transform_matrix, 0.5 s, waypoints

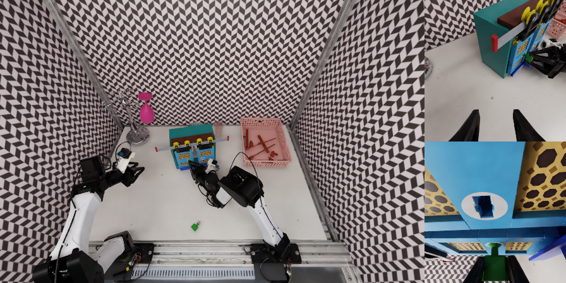R 382 68 88, 76 65 2, -2 5 -100, 26. L 295 276 206, 71 -49 -50, -57 -82 0, 36. Camera -119 -55 878, 64 1 -77, 0 -100 -1
right matrix: 0.646 -0.019 0.763 0.382 -0.762 0.053 0.646 0.068 -0.053 -0.998 0.020 0.088; gripper: 0.026
left matrix: 0.411 -0.572 0.710 0.295 -0.287 -0.821 -0.494 0.276 0.865 0.000 -0.501 0.206; gripper: 0.036

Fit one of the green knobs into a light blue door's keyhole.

right matrix: 0.621 -0.022 0.783 0.382 -0.783 0.011 0.622 0.058 -0.022 -1.000 -0.010 0.088; gripper: 0.000
left matrix: 0.410 -0.572 0.711 0.295 -0.287 -0.820 -0.494 0.276 0.866 -0.001 -0.501 0.206; gripper: 0.037
